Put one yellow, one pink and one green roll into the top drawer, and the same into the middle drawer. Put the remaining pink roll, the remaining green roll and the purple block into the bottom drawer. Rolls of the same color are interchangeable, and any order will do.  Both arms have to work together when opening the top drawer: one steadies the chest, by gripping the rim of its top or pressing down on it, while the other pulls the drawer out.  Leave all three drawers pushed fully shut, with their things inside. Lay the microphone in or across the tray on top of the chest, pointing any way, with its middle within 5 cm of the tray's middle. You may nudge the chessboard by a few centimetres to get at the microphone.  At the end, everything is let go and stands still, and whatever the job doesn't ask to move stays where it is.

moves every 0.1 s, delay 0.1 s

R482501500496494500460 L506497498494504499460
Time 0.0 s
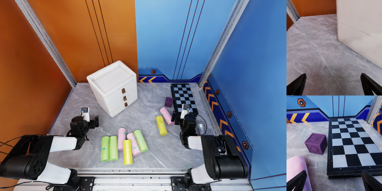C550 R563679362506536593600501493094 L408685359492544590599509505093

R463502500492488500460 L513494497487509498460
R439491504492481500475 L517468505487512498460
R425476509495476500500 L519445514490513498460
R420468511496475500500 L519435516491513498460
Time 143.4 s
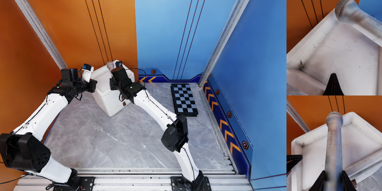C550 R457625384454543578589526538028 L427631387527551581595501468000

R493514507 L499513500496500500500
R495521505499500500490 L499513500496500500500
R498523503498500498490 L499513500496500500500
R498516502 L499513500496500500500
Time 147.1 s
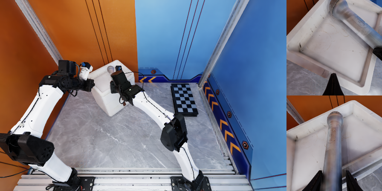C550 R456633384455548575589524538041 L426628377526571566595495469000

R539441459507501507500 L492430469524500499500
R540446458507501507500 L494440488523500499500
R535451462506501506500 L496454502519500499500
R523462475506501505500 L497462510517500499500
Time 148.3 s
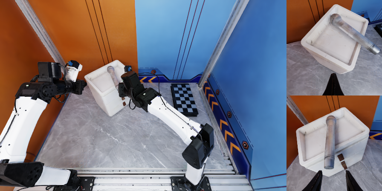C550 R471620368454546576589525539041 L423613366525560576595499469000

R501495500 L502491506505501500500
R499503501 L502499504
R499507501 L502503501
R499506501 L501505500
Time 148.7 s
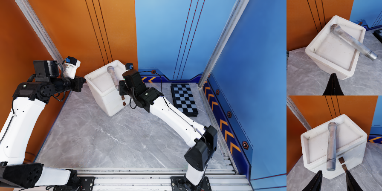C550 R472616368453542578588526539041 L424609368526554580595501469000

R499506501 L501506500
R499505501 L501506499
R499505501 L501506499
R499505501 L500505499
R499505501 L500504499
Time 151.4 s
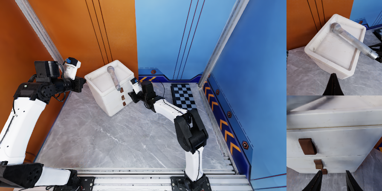C550 R478656387434542562569504572041 L424610367526555579595501469000

R487485516505497501500
R488489514503498500500
R488495512
R488494513501500500500
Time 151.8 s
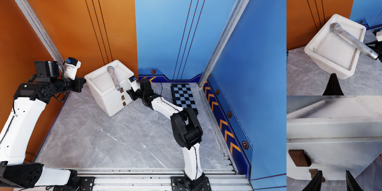C550 R474655392433540563569503572041 L424610367526555579595501469000

R489491514502501501500
R491488511503501501500
R493488505503500501500
R494490501
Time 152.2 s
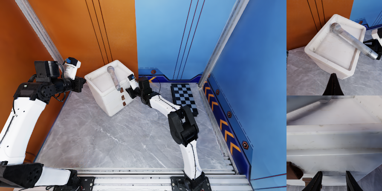C550 R473655396434539564570502572041 L424610367526555579595501469000

R494491500
R494491500
R494491500
R495492500
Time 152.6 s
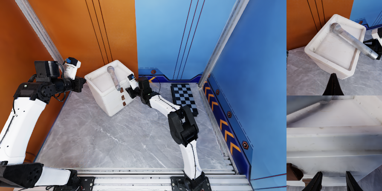C550 R473654396434539564570502571041 L424610368526555579595501469000

R496494500
R498496500
R499498500
hold
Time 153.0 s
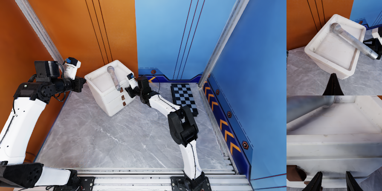C550 R472653396433538564570501572041 L424610368526555579595501469000

hold
R504496494503498502500
R509494487505497504500
R511506484505497504500
R513513483504497503500
R509510489505498504500
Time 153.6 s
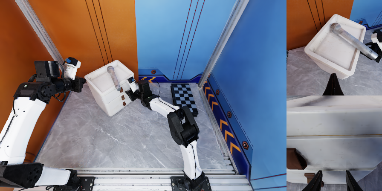C550 R473660393432539562568502573041 L424610368526555579595501469000

R507510493506498504500
R505507498506499503500
R505511501504500502500
R503515504501501500500
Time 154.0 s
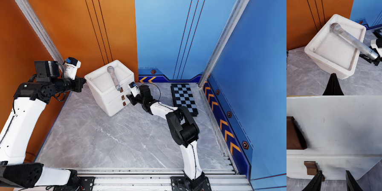C550 R473665391431536563567502574041 L424610368526555579595501469000

R502523505498501498500
R500525507495502497500
R499519509495502497500
R498505512498502498500
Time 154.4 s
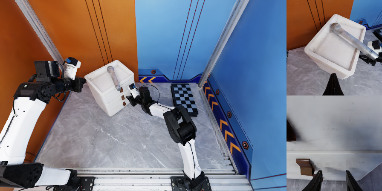C550 R472671392431537562568502574041 L424610368526555579595501469000

R497498512500502499500
R499499508
R501503504
R501504502
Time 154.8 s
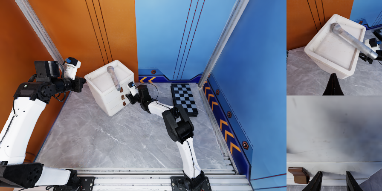C550 R471669396432537563568502573041 L424610368526555579595501469000

R501504502
R501504501
R501504501
R501504501
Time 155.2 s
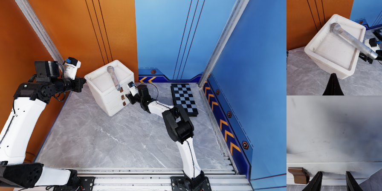C550 R471670396432538563568502573041 L424610368526555579595501469000

R501504501
hold
hold
hold
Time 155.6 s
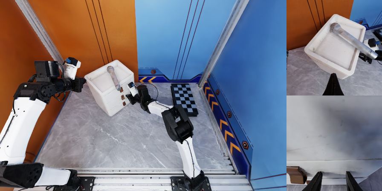C550 R471671396433538563569502572041 L424610368526555579595501469000

R500498500
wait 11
R505498492503498502500
R510498485506496504500
R512514483505497504500
R511522484504497503500
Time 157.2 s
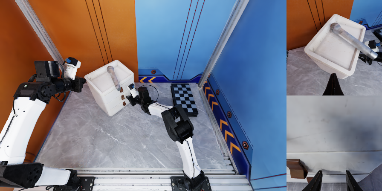C550 R472675394432538563568502573041 L424610368526555579595501469000

R507520492505498503500
R505523498504499502500
R503530502500500500500
R502537502496500498500
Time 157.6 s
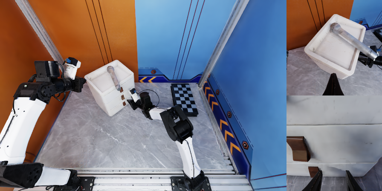C550 R473680391430533563568501574041 L424610368526555579595501469000

R500534504494501497500
R498524508495502497500
R495509513498502498500
R494503514500502499500
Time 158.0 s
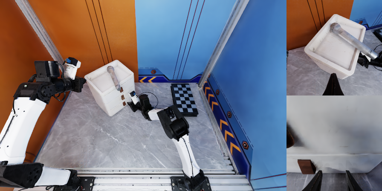C550 R472688393431537563568502573041 L424610368526555579595501469000

R497506509
R500512502497501498500
R501514499496500498500
R501513498497500498500
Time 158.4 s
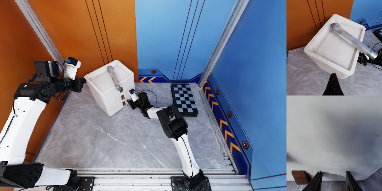C550 R471686396432535564569501573041 L424610368526555579595501469000

R501513498497500498500
R501513498497500498500
R501512498497500499500
R501508499
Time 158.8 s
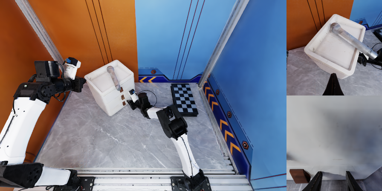C550 R471688396432536564569501572041 L424610368526555579595501469000

R500503499
hold
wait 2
R508492489502498501500
R515484477504495502500
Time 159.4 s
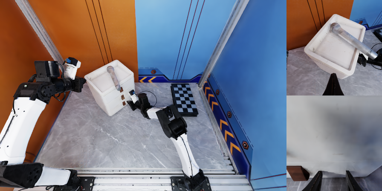C550 R471689396432538563569502572041 L424610368526555579595501469000

R526478468504496502500
R529460467505496503500
R531448478507500504500
R532448486507502503500
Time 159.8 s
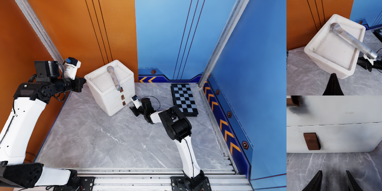C550 R478692385432543559567504574041 L424610368526555579595501469000

R522463492506502502500
R512479495504501501500
R506488497
R505491497
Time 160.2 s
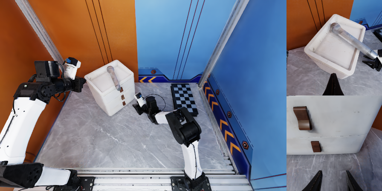C550 R484683383433539563569503572041 L424610368526555579595501469000

R505490497
R505490498
R504488499503499501500
R502486501504499501500
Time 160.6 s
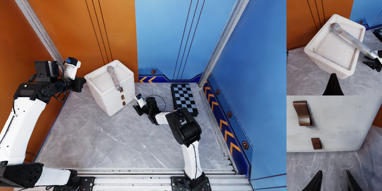C550 R484684382433540562569503572041 L424610368526555579595501469000

R502489502503500501500
R500495500
hold
R500503499
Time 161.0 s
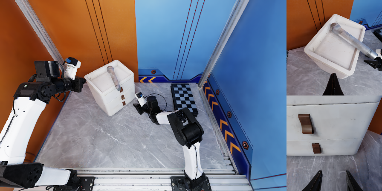C550 R485680382433537564569501572041 L424610368526555579595501469000

R499502499
R499502499
hold
hold
hold
hold
R500502500
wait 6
L498505507502510495500
L496511514505519490500
L482529522502522486500
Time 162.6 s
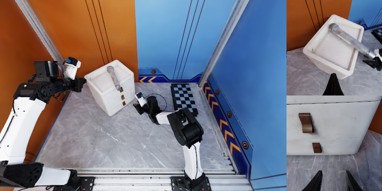C550 R485680382433537564569501572041 L423610368530554579594499465000

L473547524497523484500
L471555524494523483500
L471556520493523481500
L473550520494523481500
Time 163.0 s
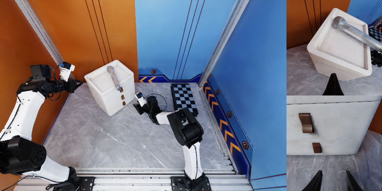C550 R485680382433537564569501572041 L410625377549552570586482453000

L473541521496522480500
L475535526500520480500
L478536528501518479500
L485536535504515479500
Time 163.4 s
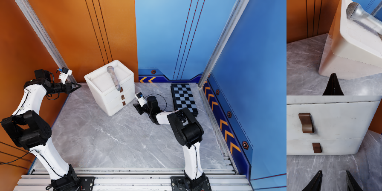C550 R485680382433537564569501572041 L398642390568546558573466441000

L490535542506513479500
L500530538507510482500
L507523533509507485500
L517520519505504489500
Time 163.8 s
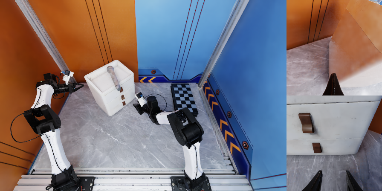C550 R485680382433537564569501572041 L392656405579532553562460432000

L522518513505503493500
L526520504500503496500
L525512498499502498500
L516496497
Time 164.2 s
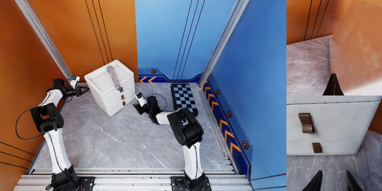C550 R485680382433537564569501572041 L398669409582527551557455431000

L507488497
L501482498503499500500
L501483497
L501486496
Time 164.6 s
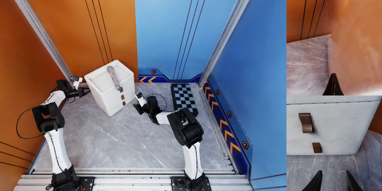C550 R485680382433537564569501572041 L401670409582526551557456431000

L501488498
L501494498
hold
L501503498
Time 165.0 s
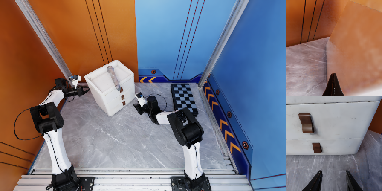C550 R485680382433537564569501572041 L401666408582525551557457430000

L500503499
hold
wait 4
L503500501501499501500
L506500502502498502500
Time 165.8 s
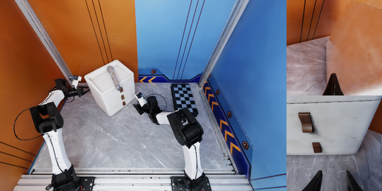C550 R485680382433538563569501572041 L401667408582525551557456431000

L509500499502497503500
L512496499503498503500
L513493499503499503500
L512493500503499502500
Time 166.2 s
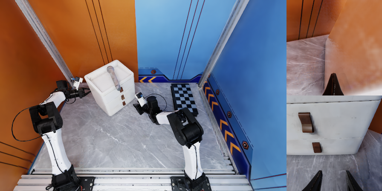C550 R485680382433538563569501572041 L404669406581527552558455432000

L509495499502499501500
L508497499
L507497500
L508496499
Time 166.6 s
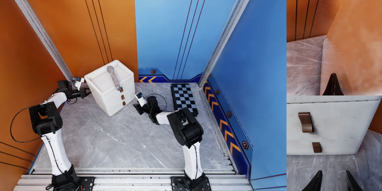C550 R485680382433538563569501572041 L407668405581527552559456432000

L508496499502499501500
L509496498
L514496494501502499500
L518496491500504498500
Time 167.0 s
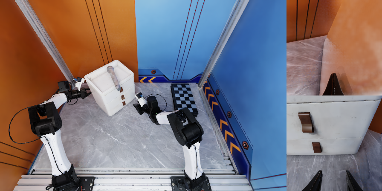C550 R485680382433538563569501572041 L407668404579527555561458433000

L518496491499505497500
L518497492499505497500
L517497493499505497500
L517497493499505497500
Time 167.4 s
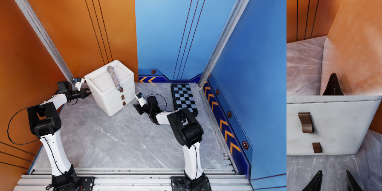C550 R485680382433538563569501572041 L407668404579527556562459433000

L517497494498505496500
L517497494498505496500
L516497494498505497500
L515498495499505497500
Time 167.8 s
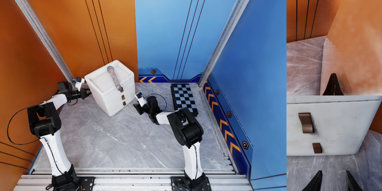C550 R485680382433538563569501572041 L408667403579527555561459433000

L512498496499504497500
L507499497499503498500
L501499498
L497500499
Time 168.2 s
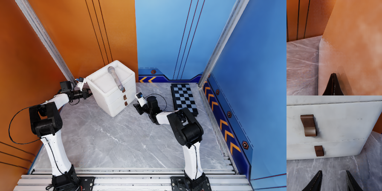C550 R485680382433538563569501572041 L412667402582526551557456431000

L496500500
L496500501
L496500502
L496500502
L496500502
L496500502
